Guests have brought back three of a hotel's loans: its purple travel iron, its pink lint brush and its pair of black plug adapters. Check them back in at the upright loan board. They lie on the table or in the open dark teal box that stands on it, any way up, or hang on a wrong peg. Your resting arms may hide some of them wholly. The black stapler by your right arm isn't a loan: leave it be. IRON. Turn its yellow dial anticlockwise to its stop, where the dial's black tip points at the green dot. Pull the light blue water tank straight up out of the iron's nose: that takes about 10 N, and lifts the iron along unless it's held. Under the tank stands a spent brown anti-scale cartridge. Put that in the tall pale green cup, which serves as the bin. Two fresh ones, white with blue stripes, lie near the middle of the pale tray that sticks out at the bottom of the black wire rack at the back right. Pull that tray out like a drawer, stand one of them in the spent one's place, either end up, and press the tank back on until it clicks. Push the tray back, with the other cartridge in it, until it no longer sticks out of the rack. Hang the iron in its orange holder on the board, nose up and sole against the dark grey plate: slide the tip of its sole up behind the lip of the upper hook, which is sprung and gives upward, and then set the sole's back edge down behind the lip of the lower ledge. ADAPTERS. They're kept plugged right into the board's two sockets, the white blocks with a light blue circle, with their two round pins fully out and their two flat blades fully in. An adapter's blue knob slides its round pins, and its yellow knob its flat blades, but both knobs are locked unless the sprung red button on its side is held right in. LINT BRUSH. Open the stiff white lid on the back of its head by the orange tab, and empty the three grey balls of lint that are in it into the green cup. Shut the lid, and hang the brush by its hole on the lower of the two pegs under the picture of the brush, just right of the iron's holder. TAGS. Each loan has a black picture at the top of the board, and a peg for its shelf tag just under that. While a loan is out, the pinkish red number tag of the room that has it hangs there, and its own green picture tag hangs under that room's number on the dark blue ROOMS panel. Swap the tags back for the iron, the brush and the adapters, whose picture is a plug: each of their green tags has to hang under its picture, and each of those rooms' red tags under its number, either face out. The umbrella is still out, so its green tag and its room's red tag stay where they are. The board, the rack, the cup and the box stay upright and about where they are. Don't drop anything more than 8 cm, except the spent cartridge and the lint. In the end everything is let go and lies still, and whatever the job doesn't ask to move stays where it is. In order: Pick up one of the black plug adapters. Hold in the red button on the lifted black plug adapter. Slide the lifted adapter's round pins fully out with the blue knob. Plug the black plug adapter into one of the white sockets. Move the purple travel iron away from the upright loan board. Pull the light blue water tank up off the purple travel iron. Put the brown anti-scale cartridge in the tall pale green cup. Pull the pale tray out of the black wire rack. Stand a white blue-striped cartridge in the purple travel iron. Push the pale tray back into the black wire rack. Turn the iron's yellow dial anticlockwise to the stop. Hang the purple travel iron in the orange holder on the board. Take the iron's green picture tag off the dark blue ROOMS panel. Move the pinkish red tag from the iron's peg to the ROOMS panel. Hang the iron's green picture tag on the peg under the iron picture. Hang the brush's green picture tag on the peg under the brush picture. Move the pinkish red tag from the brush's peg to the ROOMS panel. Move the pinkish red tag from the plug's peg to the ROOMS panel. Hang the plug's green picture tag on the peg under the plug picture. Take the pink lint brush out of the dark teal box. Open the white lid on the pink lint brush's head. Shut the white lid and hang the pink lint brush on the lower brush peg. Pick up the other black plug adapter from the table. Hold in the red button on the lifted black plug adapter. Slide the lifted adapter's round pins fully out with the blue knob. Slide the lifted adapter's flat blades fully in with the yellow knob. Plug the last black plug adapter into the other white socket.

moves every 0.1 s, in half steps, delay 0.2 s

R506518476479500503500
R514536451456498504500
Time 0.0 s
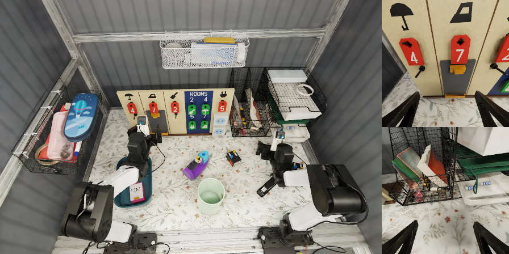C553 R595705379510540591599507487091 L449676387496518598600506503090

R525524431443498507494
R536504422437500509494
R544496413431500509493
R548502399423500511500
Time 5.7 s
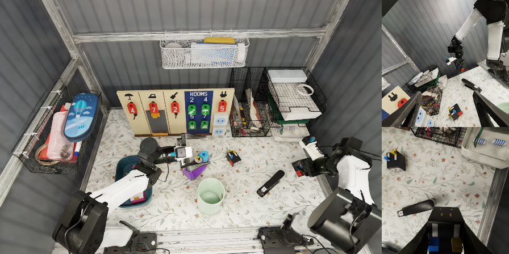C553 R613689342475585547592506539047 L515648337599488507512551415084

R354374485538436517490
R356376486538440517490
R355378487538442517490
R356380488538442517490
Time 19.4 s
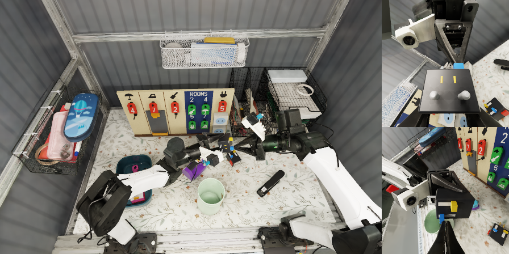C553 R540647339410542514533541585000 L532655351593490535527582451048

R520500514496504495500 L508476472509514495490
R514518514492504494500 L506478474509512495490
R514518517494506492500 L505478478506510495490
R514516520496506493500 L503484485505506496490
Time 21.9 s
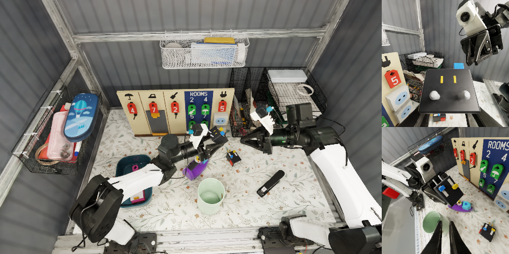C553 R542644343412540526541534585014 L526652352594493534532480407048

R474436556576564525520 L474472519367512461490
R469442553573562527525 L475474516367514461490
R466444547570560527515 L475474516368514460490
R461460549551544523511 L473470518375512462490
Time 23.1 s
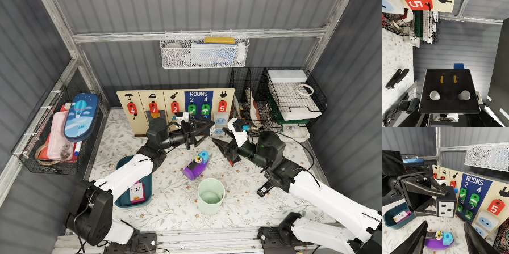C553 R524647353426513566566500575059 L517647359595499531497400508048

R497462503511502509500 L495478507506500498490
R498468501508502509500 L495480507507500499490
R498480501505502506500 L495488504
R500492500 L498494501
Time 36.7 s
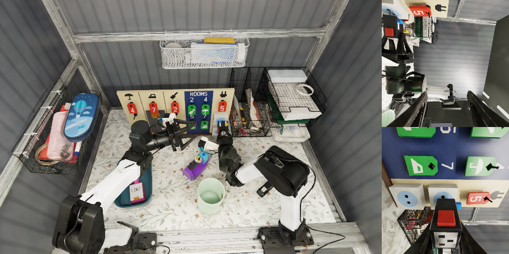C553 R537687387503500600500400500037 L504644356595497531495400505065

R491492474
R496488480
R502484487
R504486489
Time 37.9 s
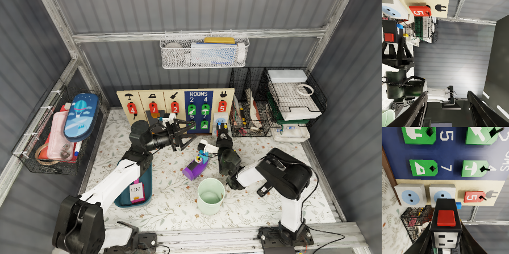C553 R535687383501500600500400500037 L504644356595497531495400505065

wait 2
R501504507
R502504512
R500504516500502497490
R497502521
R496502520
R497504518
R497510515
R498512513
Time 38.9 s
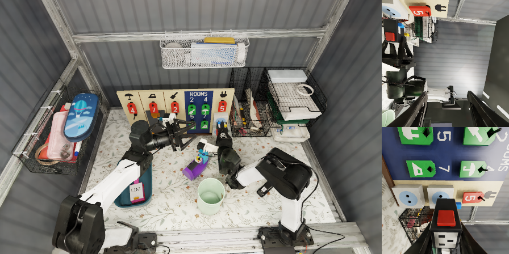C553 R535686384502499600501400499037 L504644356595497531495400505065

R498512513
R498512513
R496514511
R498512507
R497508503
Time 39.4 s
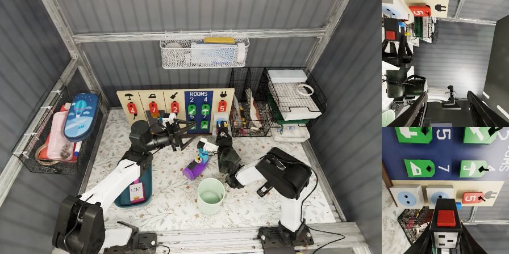C553 R535686385503499600500400499037 L504644356595497531495400505065

R498504501
hold
hold
R500502503
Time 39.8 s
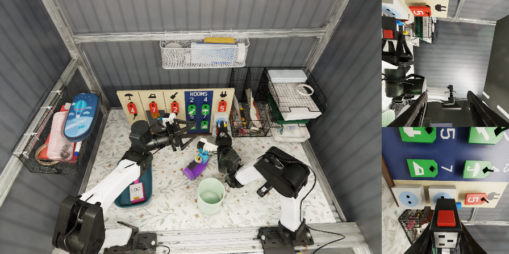C553 R535687385502500600499400500037 L504644356595497531495400505065

R501502507
R502500509500498500490
R502500509500496500490
R502500509500494500490
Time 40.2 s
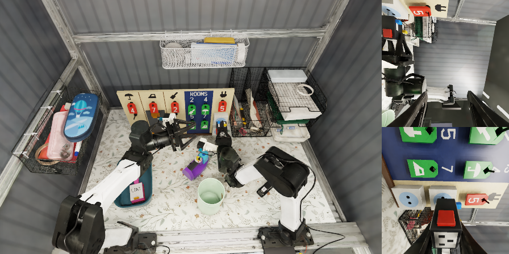C553 R535687386502500600499400500037 L504644356595497531495400505065

R499500508500492500490
R498500507500492500490
R500500506500494500490
hold
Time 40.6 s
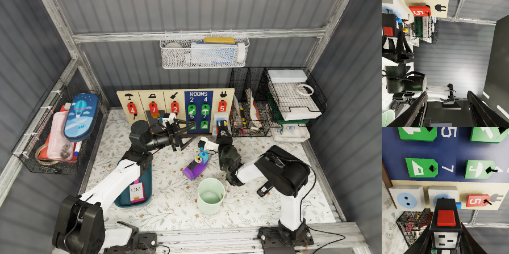C553 R536687388499500600499400500037 L504644356595497531495400505065

hold
hold
hold
R497500503498504501490
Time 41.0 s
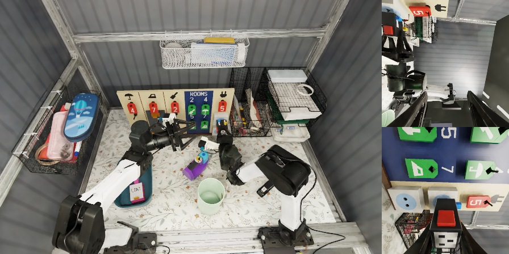C553 R536687388498500600499400500037 L504644356595497531495400505065

R498502507497508500490
R496502514498506501490
R497502518
R497500518
R497500518
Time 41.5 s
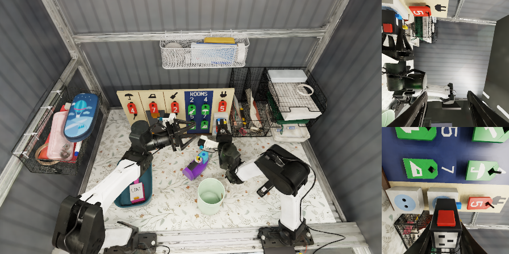C553 R536687390500500600499400500037 L504644356595497531495400505065

R498500513
R496500508
R496500508
R496500508
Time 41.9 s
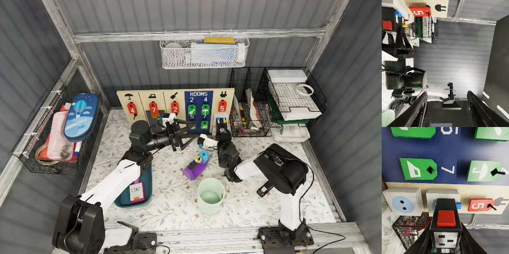C553 R535687391501500600499400500038 L504644356595497531495400505065

R496500508
R496500508
R496500508
R496500508
R496500508
R496500508
R496500508
R496500508
R496500508
R496500508
R496500508
R496500508500500503517 L499532493507506518500
R496500508500500503517 L498562488514510535500
R498498507501500502516 L490590479525516555500
R501500502 L487600472534522568500
R513504481501502502500 L481598472543526579493
R524502466 L477602470547528586493
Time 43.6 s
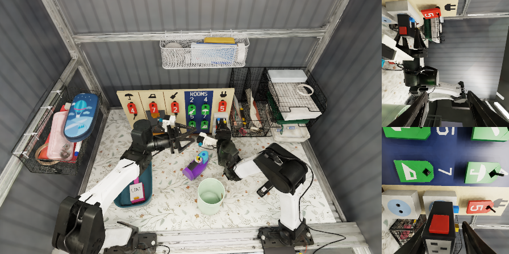C553 R535686393501499600500400499053 L503654355595514528516401495065

R544504441500506503500 L472612476548526590493
R563498423501508504500 L472626482546524595500
R590480455504518507500 L471630485545524599495
R611480492504528507500 L473620486547522599500
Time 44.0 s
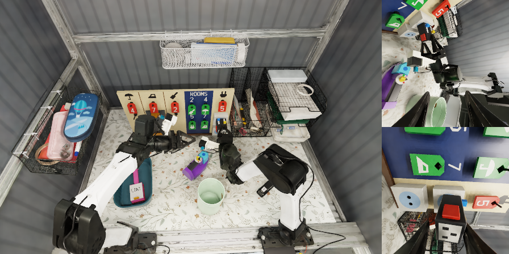C553 R540690387501503600497400503053 L499664353586543528550420466056

R598480522504528507500 L471608493549522598495
R583486527502524506500 L467602499550520596500
R543486511504514505500 L472602498548518590495
R517486501504506505500 L476610494544516586500
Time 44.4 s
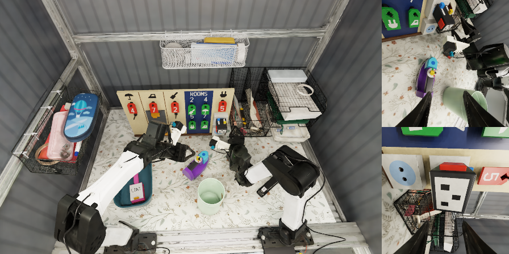C553 R555689389514503599499400503053 L498678351564569534572460443050

R505486496 L493604498529512565500
R503488495 L508588512518508540500
R500488494 L513572521508502522500
R500488494 L512566514500502513500
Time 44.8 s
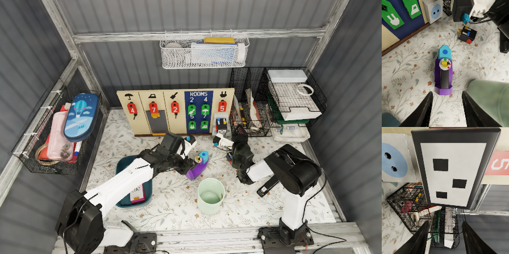C553 R556689390515503599500400503053 L498693348543581541573495432047

R503488495 L510544505496502508500
R503488495 L508526501497502505500
R503490495 L506518498
R502494496 L505514496
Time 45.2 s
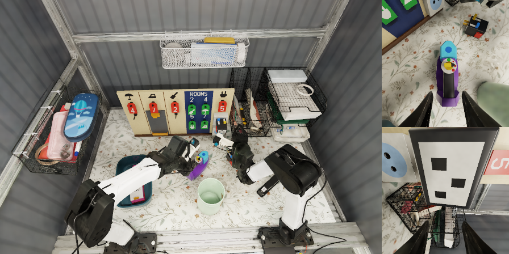C553 R557688389516502599501400502053 L498699350540582541573499432047

L503516495
L503518495495502504500
L503516495
L502510496
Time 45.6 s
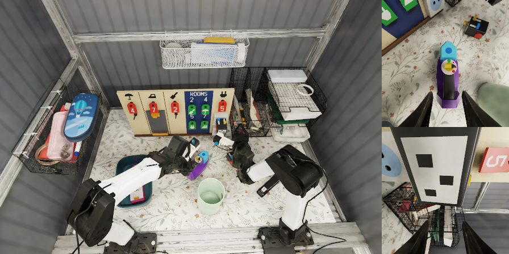C553 R557687389516501599501400501053 L499700350539582541573499432047

L500504497
hold
hold
hold
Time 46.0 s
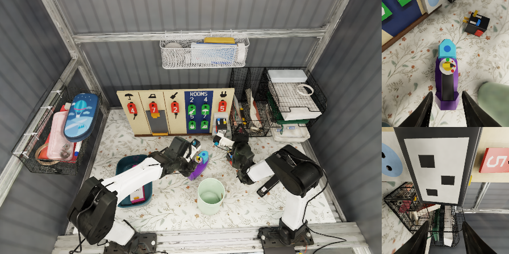C553 R557688389516502599501400502053 L499701350539583540573499431047

hold
L507500505504500499500
L513502512512502498500
L521516519510502497500
L525532526509500498500
L523542527
L524542525502500499500
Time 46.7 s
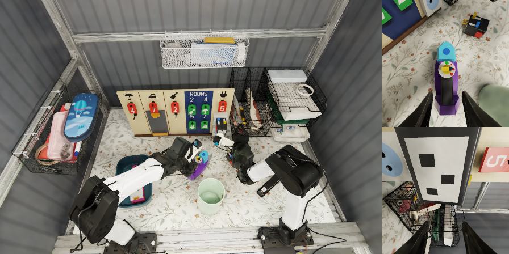C553 R557688389516501599501400501053 L501703352539582542572501431047

L518530519
L513518515
L509504511503500497489
L506498508503500497489
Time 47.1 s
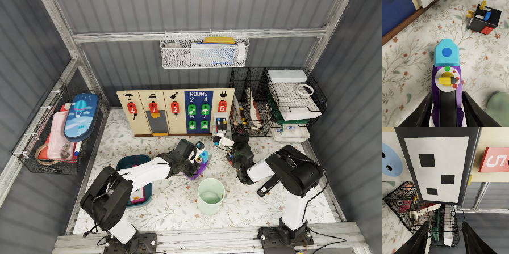C553 R557688389516501599501400501053 L503711354538583541572501431047

L504500505502500499487
L504498505502500499493
L504498505
L504498505
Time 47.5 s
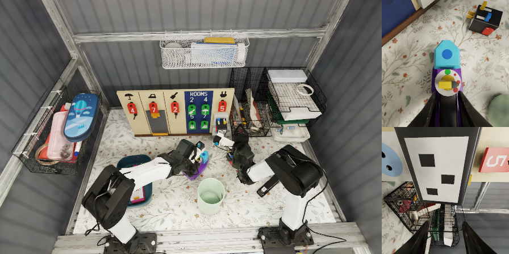C553 R557688389516501599501400501053 L503711354538582542572501431030

L504496505
L503496503
L503498503502500499470
L501498502502500499470
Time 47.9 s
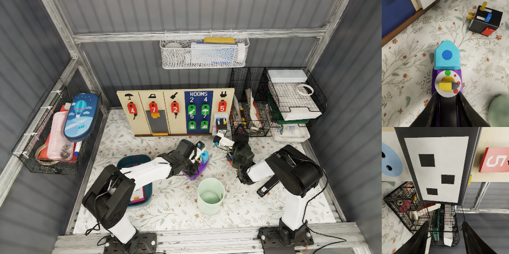C553 R557688389516501599501400501053 L504711355539582542572501431030

L501498502500500500477
L501498502500500500477
L501498502500500500477
L499500498
L497502497498498501490
L491490492495496504490
L482476489492492506490
L462440480491470505490
L441406471493448504490
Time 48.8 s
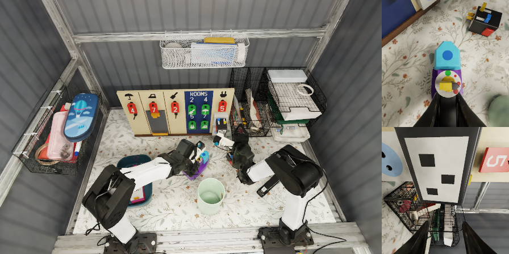C553 R557688389516501599501400501053 L504711354538583542572501431024

L410402450499418498490
L395400445511396491490
L409432449518400484490
L419476451518410484490
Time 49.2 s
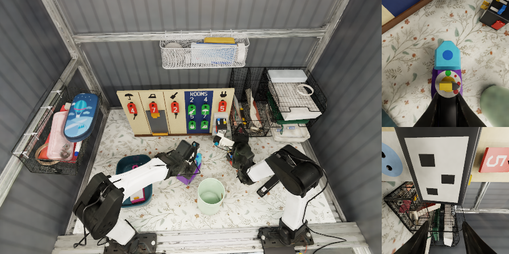C553 R557688389516501599501400501053 L494703346522587545588502453024

L447520474512440490490
L472538495512466492490
L489524515513482491490
L502508527518488490490
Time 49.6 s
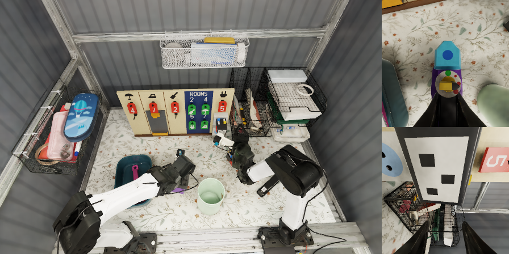C553 R557688389516501599501400501053 L484707335508587549598503480024

L505500527518490490490
L500506521513490494490
L495504515510492497490
L491502511507492499490
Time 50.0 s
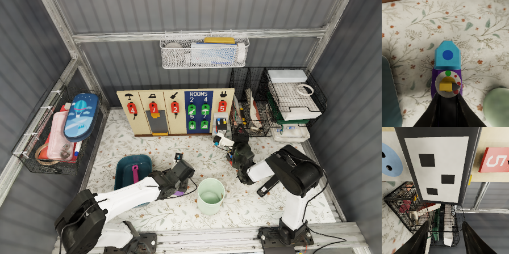C553 R557688389516501599501400501053 L485710337509584553598501482024

L490500506504494499490
L490498503503494500490
R502502499499500498500 L490498503503494500521
R502504499497502497500 L490498503503494500521
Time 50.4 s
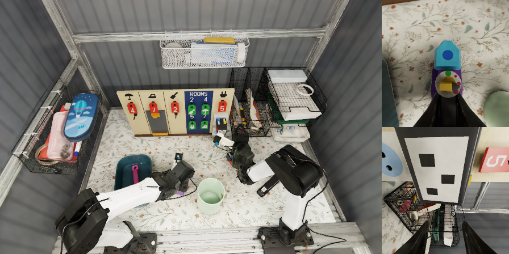C553 R557688389516501599501400501053 L486711338509584554598500483024

R501500489493504495500 L486500502501494502519
R499496477491504492500 L483504496498494504500
R493472448484504487500 L477496483495494507500
R488454424480506483500 L471488469494494508500
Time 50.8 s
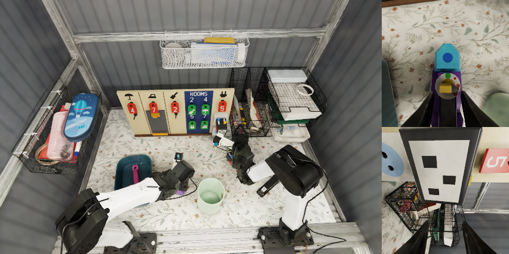C553 R556687388516503599501400503053 L486710338509583555599500484044

R477438404476502478500 L467466446491496511500
R470440397472500474500 L470446431488500510500
R466462398463496466500 L484434448468506512506
R458476402458494460500 L495432473448506513506
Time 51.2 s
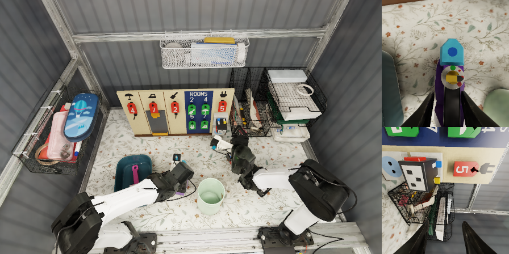C553 R549672374512505599498400505053 L484707333508584554599501484044

R450484411455488457500 L501448510429506516510
R447492413454484452500 L496470527413506519507
R443514415448478445495 L491494539412506517508
R437528414444472437495 L491498545417506513505
